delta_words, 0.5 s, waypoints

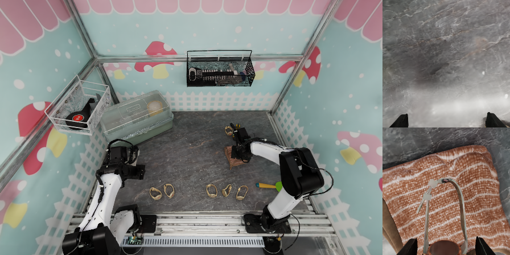R 278 820 466, 5 95 32, 99 0 -16, 51. L -277 761 342, 4 91 42, 100 0 -9, 71. Camera 861, 0 77 64, 100 0 0

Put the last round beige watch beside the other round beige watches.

R left 1 up 57 near 7 tipaway 0 open 1 L right 0 tipaway 0 open 1
